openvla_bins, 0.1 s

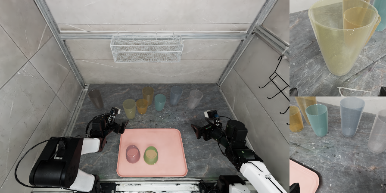R 299 143 699, -39 -34 86, 90 -32 28, 92. L -150 139 809, 47 -32 82, 86 38 -34, 92. Camera 800, 0 -64 -77

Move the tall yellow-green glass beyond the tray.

128 128 128 128 128 128 255 128 128 128 128 128 128 255
